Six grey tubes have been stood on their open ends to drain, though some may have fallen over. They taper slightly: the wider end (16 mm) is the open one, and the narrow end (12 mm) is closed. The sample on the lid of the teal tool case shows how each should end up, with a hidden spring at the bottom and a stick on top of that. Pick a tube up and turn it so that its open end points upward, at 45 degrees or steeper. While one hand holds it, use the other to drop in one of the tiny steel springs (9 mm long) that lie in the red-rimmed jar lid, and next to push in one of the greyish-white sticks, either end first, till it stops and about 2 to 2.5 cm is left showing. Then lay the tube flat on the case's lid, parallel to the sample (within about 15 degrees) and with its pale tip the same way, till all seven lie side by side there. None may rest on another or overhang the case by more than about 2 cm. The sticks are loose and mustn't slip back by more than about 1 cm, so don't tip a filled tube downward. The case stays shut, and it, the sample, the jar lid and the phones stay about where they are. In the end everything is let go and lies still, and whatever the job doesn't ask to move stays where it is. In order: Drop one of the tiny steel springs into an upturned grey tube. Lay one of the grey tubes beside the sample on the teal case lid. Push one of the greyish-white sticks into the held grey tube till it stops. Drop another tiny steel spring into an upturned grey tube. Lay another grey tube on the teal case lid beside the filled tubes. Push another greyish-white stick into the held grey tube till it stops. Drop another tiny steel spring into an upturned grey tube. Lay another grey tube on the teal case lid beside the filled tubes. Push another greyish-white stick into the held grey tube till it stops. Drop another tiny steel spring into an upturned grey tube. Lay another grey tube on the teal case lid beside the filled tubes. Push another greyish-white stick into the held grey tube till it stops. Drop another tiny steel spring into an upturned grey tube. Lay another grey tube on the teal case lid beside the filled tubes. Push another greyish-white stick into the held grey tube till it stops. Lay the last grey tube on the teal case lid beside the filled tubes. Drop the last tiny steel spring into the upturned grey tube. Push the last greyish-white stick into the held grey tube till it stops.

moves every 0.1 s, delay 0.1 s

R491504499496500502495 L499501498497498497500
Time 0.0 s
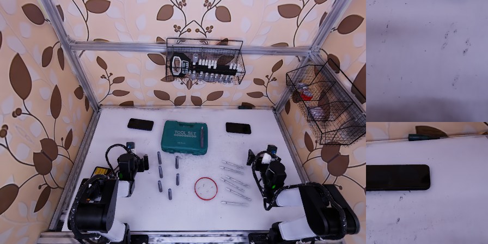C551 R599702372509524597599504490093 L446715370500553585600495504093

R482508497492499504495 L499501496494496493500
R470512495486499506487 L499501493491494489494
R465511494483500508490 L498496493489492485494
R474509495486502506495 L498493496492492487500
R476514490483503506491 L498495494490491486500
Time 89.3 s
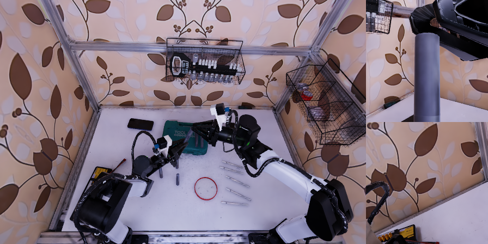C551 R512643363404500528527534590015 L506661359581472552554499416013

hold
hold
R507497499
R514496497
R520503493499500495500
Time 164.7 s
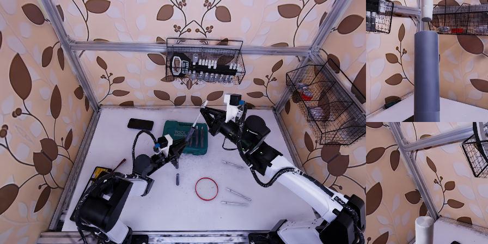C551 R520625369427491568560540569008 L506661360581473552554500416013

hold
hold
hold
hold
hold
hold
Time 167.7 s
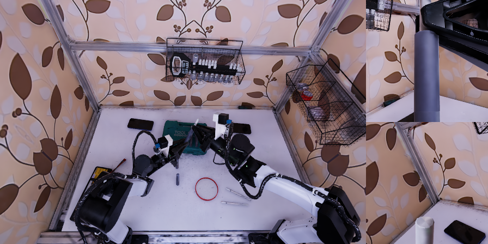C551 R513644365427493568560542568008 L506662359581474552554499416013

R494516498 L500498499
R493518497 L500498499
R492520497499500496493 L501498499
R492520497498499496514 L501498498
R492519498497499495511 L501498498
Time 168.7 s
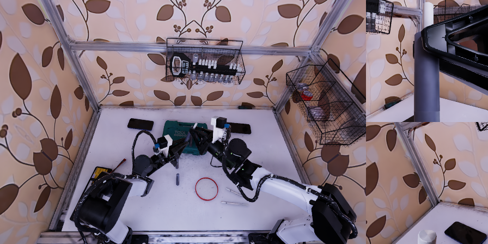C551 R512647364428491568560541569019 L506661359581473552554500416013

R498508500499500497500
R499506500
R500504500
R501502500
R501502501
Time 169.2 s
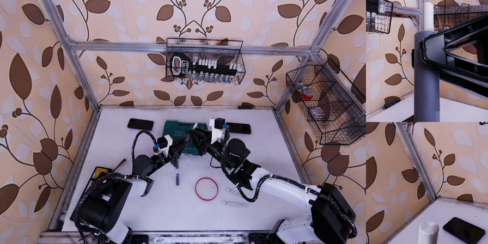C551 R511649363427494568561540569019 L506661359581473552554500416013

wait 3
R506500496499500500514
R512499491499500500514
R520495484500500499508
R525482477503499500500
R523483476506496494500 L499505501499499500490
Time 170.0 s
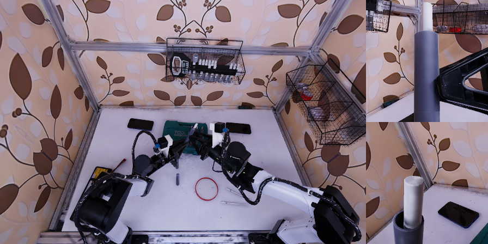C551 R514655361427501568563540567032 L506661359581473552554500416013

R518488478507493487500 L498512502498498501490
R510499480507490481500 L500519513492494504490
R504508479506489477500 L503527523486489507490
R500512479506487476500 L505534533480486510490
R498510479506487476500 L506535537478484512490
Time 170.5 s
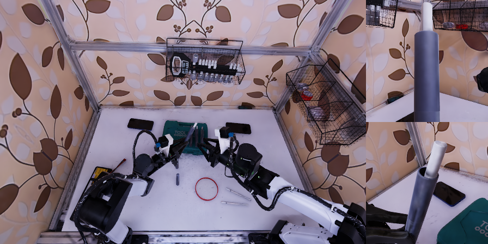C551 R521658354424514564565524572032 L507663362579477556557497418013

R497505480507486478495 L503535537477482513490
R497501481508485479495 L501537535477482514490
R498500482509485480500 L500539532476482515490
R498502483509484480500 L498539530476482516490
R498504483508483480500 L497539528476482516490
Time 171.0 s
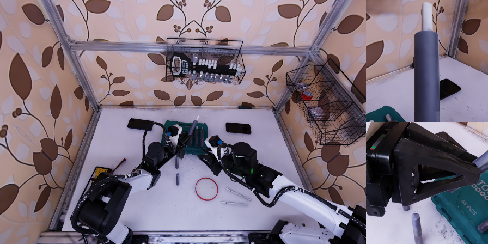C551 R522669349424537554559504581028 L510669373571498570570488429013

R498506484507483480500 L496540526476482516490
R498510486507483479500 L495542524475481516490
R499513487506482479500 L494547522474481517490
R501514488505482479495 L493551520473481517490
R502513490505481480495 L491552518473481518490
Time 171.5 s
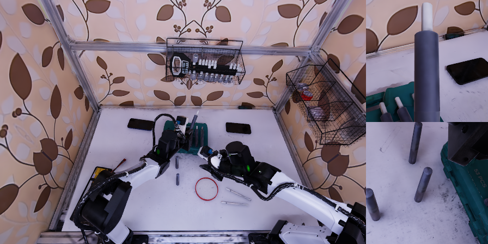C551 R524678344430558543542484589028 L512673383555522580583485447013

R503512491505481481500 L490551515473482517490
R504513492505481481500 L489549512474482517490
R506514493504481482500 L487549509474481517490
R507514496504481482500 L487549507474481518490
R509514498504481482500 L485549505474481518490
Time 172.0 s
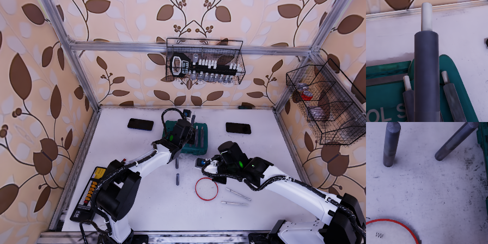C551 R527690340443577530515474595024 L512682391535549580594486467013

R510514500504481481500 L483549503474481519490
R512515501504480481495 L482552498478484517490
R513515503503480482495 L482556494482487515490
R514513504503482483500 L483557489486491512490
R512510505503484486500 L486551491490494509490
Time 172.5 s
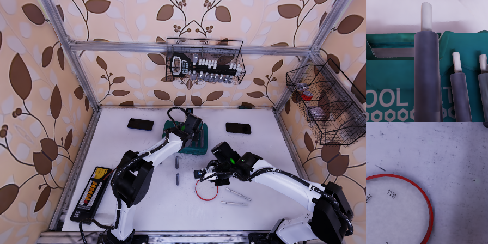C551 R533702338462591517482475595019 L511694395512570570599495487013

R509505505503487489500 L489542494494496506490
R505500506502490493500 L490536494496497505490
R503498506502492495500 L492530496496497505490
R502497507502493496500 L493524497497497505490
R502497506502494496500 L493521497497497505490
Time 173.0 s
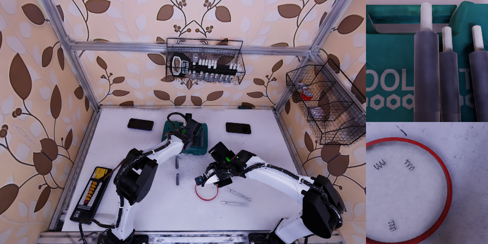C551 R538707338475596513464479591019 L510702394509574567599497490013

R502498506501494496500 L493520497497498505490
R502498506501494496500 L493520497497498505490
R502498507501495496500 L494519496497498504490
R501496506501496498500 L495514496497499503490
R499494506 L497507497
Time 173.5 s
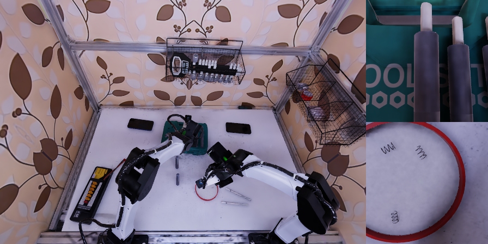C551 R540710339482598511455481588019 L508706393506575566600500492013

R497492505
R496491505
R496491505
R496491505
R496493504
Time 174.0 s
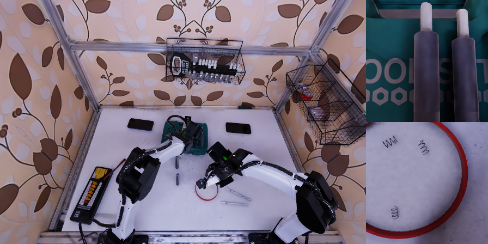C551 R540710340483598512453481587019 L508707393505575566600500492013

R497496502
R498499499
R498499499
hold
hold
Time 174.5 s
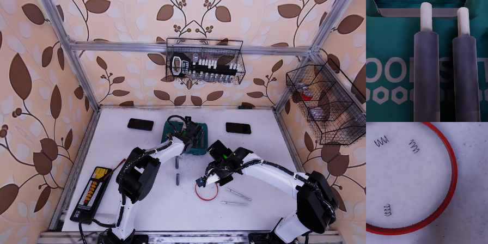C551 R540708341482598512454480587019 L508707393505576565600501492013

hold
hold
hold
L500499500501500500514
L500500500501500500509
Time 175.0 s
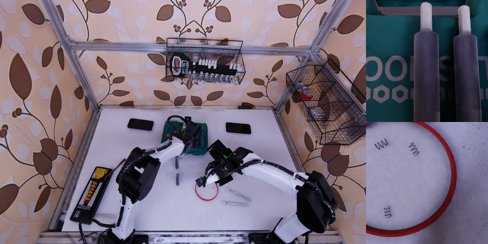C551 R539708341481597512454481587019 L508707393505576565600501492013

R505507501500496495500 L500492501501500500507
R511514502500491490500 L501482502
R510513502500492490500 L498468502500498498500
R509508502501494492500 L496453503499497496500
R507501502502497495500 L487457502496492490500
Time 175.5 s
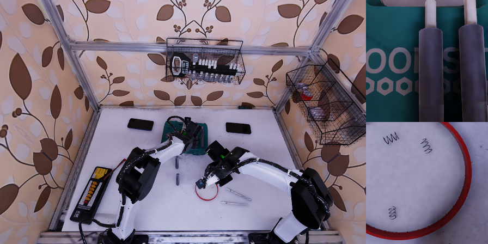C551 R540712340486599509448485584019 L507706392503578563600502492022

R505498502502498497500 L478468498492488486500
R504499502502499497500 L468483494487485484505
R504499501 L467491493485484482505
R503499501 L471492492485484481506
R503499501 L475489491486484480500
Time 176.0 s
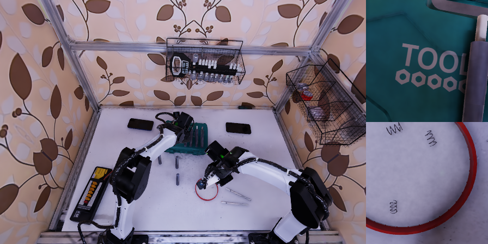C551 R541712341489599510446485583019 L497702392504584554599489509026

L477486490487484480500
L477485490488484480500
L478485489488484480505
L478486488488483480505
L479489487487483480505
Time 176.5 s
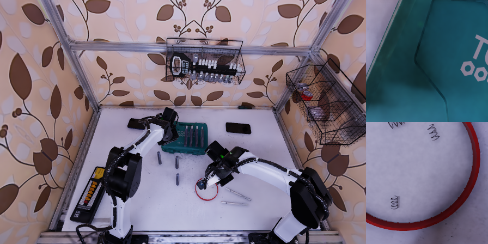C551 R542712341490599511446486583019 L485703389511591540590474534031

L480491485486483480500
L482493483486483480500
L483494482486483480500
L485495480486483481505
L487495480485483481505
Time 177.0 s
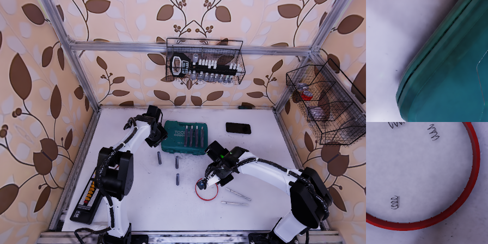C551 R542712341490599511446486583019 L475703385522593530573464559035

L490495480485483481506
L492495479485483480500
L493495478485483480500
L494494479485483480500
L496493480486482480505
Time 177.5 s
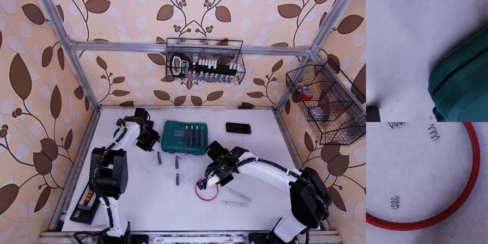C551 R542712341490599511446486583019 L469706379534592519550465579041

L497492480486482480505
L498491480486482480505
L498490483486483480500
L498489482486483480500
L498489481486483479500
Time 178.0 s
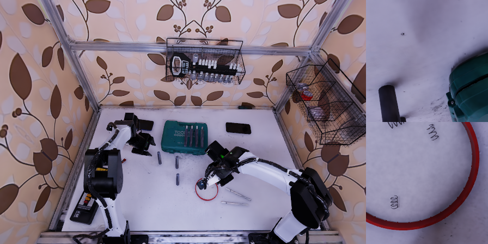C551 R542712341490599511446485583019 L466708373548586515524471593047

L499489480485482479500
L499488481485483479500
L502487487489487483500
L503486488490489484500
L503486488491490485500
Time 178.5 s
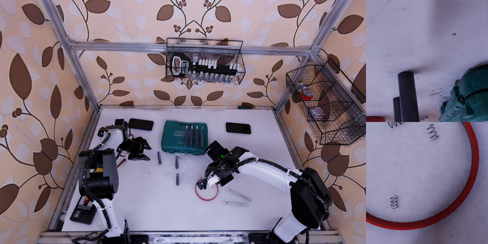C551 R542712341490599511446485583019 L463708369560579513502483598047

L501487487491489485500
L501487488492491488500
L501486489493491488500
L502486490493491487500
L501487489492490486500
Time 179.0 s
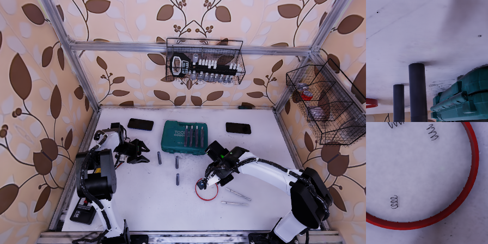C551 R542712341490599511446485583019 L462708365567573513489493599047

L501487492494492489500
L503486495496495491500
L504486497499497493500
L504486498499498494500
L503487497499498495500
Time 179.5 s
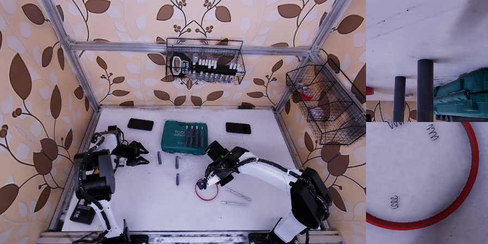C551 R542712341490599511446485583019 L462708363571569514482499598047

L503487497499498495500
L503489497499499495500
L502493497499499497500
L501497498
hold
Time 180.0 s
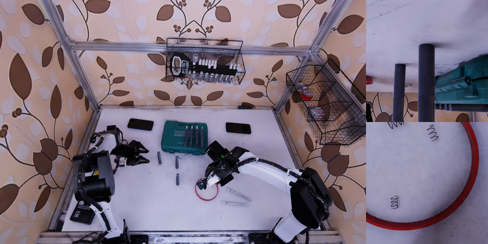C551 R542712341490599511446485583019 L463705363573566515481500598047

hold
hold
hold
hold
R498507496498503499500 L508503503
R496514492497505498500 L516507505
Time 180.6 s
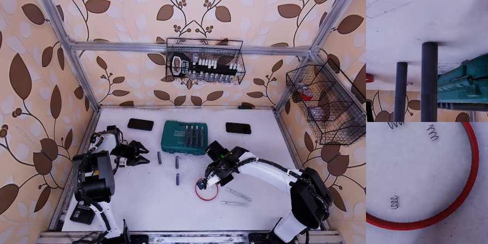C551 R542712341490599511446485583019 L463705363574566514480501598047

R496520489495507497500 L523510507
R496525487494507495500 L526511507
R499528487494507494500 L523510508
R501526489495506494500 L517508508
R503522492496504495500 L514507508
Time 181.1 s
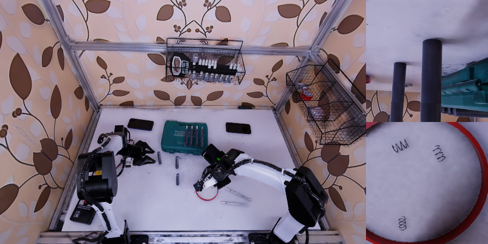C551 R540715338492599508451489586019 L470707364574566514480502598047

R504519496497503496500 L512506507
R505518496497502495500 L512506505
R505518496496501495500 L511506504
R505518496496501495500 L511506504
R505518496497501495500 L511506504
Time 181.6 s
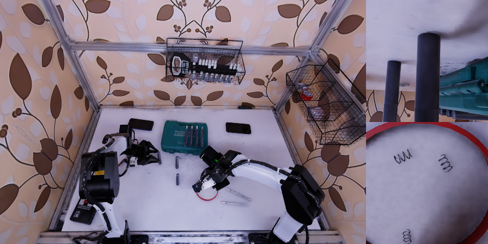C551 R540718337493600506453492588019 L474708365574565514479502598047

R505515496497501496500 L508506503
R505514497498501496500 L505506502
R505513497498501496500 L502506503
R505513497498501496500 L502505502502501502500
R505513497498501496500 L502505502
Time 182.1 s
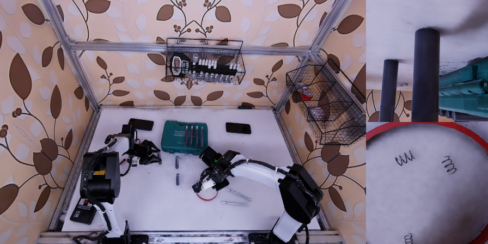C551 R540718337494600505453493588019 L476708366575565515479502598047

R505513497498501496500 L501504501
R505512497498500497500 L500503500
R503507498 L500503500
R501502500 L500502499
hold
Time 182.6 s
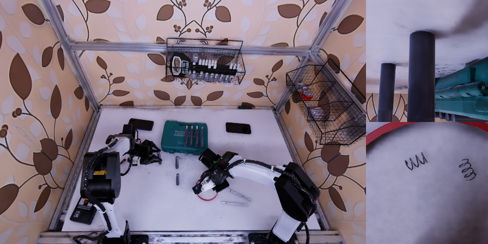C551 R541722336497600503453496588019 L477709367573566515480500598047

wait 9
R500502499499500499500
R501505498
R502507498498500498500
R502508498498500497500
R502508498498500497500
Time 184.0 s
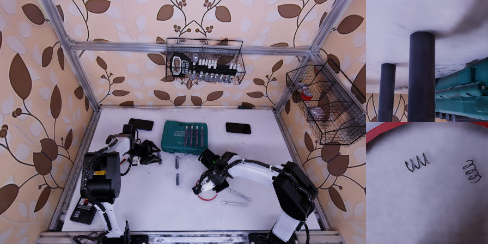C551 R542723336499600502453498588019 L477709367573566515480500598047

R501505498
hold
hold
hold
R500500500 L500500500500500500460
L500500500500500500460
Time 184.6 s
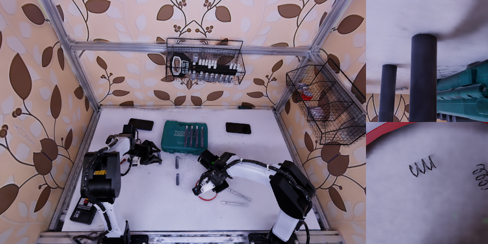C551 R542725336500600501453499588019 L477709366573566515480500598038

R500500500499500500482 L500500500500500500471
R500500500499500500482 L500500500500500500488
R499500501499500500494 L500500501500500500488
L500500500500500500488
hold
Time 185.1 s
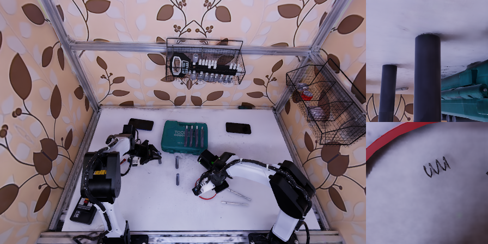C551 R542725336501600500453500588003 L477709366573566515480500598013

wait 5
R500494499 L500491500
R500489499 L500483500
R498481499500501502498 L500476500506502502490
R496475499500502504498 L500470502514504504490
R493472499499505509498 L500467502522507506490
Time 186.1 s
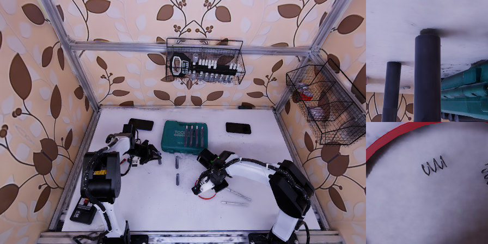C551 R541723336501600499453501588003 L477708366573567514481501598013

R491470499499507513498 L499466502527509507490
R489468499499509516498 L498471501528509508490
R487468500499510517498 L498476501529509509490
R485469500499510517498 L499477504530509509490
R484470500499510518498 L499475506531510509490
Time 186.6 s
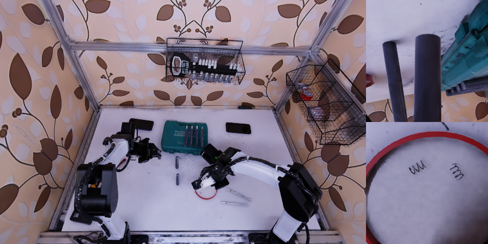C551 R538717336488599497460498592003 L477699364571567523492476597013

R483469501499511518498 L499474509532510509490
R483468503500511519498 L500474509533509510490
R483468503500511519498 L501474509533509510490
R483468503500510520498 L501473510533509510490
R483468503499510520498 L501472512534509509490
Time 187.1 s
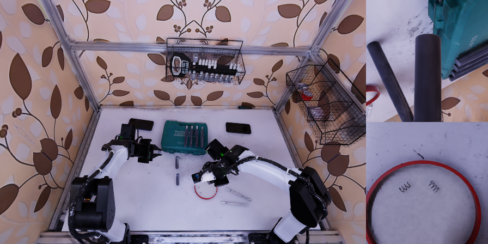C551 R534709336471596496472496596003 L478694363568565533508448585013

R484469502499510520498 L501472512535509509490
R485470502498510519498 L502472511535508509490
R486469501498510519498 L503470512536508509490
R486468502499510520498 L503468513536508509490
R486467502499510520498 L503467513537508509490
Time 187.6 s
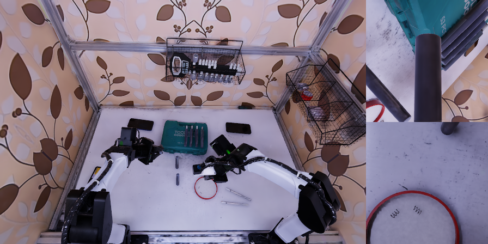C551 R529701337453588497484495599003 L480689364567560544523427564013

R486466503499509520498 L504467513537507509490
R485465505499509520498 L505467512537507509490
R486465505499509521498 L505465512538507509490
R487464504499509521498 L505463512538507509490
R488462504499509521498 L505463511539506509490
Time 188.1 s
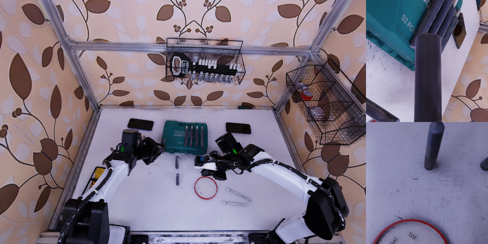C551 R525693338437578500497498600003 L483685365567551554536414536013

R488460506499509521498 L506462510539506509490
R488459507499509521498 L507462509540506508490
R489459507499509521498 L507461510540505508490
R490458506499508521498 L507460509541505507490
R491457506500508521498 L508458508541505507490
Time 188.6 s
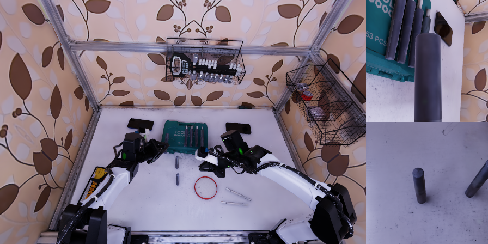C551 R522685340425566504507503600003 L486682365568541560547412508013

R491455507500508522498 L508457506542504507490
R492455507500508522498 L509456505542504506490
R493453508500508522498 L509456503542504506490
R494452508500508522498 L509455503543503505490
R495450508501508522498 L510456501543503505490
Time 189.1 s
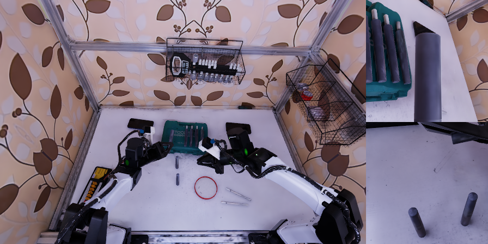C551 R519674343414549510518512598003 L491678365572526565554421472013

R497450508501508522498 L510457500543503504490
R498449508501507522498 L510459499542502504490
R499448508501507522498 L510461498541502504490
R500448507501507522498 L511462496541501503490
R501447506501507522498 L510461495542501503490
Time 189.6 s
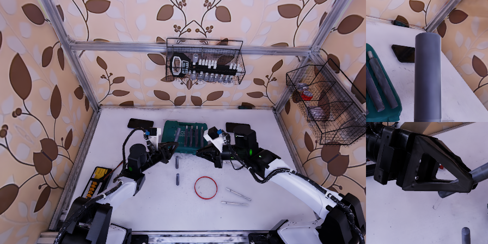C551 R517663347407532517524522594003 L496673363576509564556441442013

R503447506502508522498 L510462493542501502490
R504446506502508522498 L509462491542501502490
R505447506502508521498 L509462489541500501490
R506450506503508520498 L507463488539500500490
R507455506504507517498 L504464489534499499490
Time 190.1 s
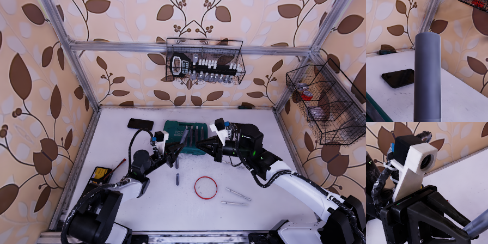C551 R516652349404515522526533591003 L503670361580493559554468422013

R505465507505506513498 L501466491529498498490
R504472508505505510498 L500468491525498498490
R502477509506504508498 L499473492521498497490
R500481510506504507498 L498477494518498497490
R499482511506504506498 L498479494516498497490
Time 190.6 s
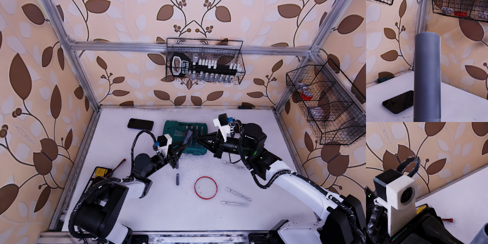C551 R516647351403507525525537589003 L505666359582483555553486417013

R499479511507504506498 L498479493516499497490
R500476510508503506498 L498479493515499497490
R501474508508503506498 L498480494513499497490
R502473505508503506498 L497481494511499497490
R503474503508503506498 L497481494510499497490
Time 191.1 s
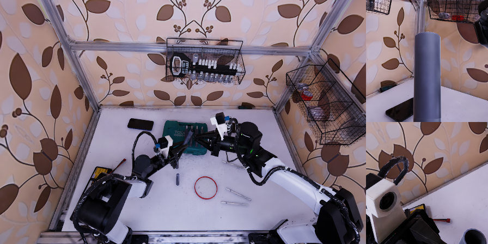C551 R514649354403508525526539588003 L506665359582479554553494416013

R504474503508503506498 L497482495509499497490
R504474503508503506498 L496483495508499497490
R503475503508503505498 L497484495508499497490
R503477502507503505498 L497487496506499498490
R503482501506502504498 L498490497504499498490
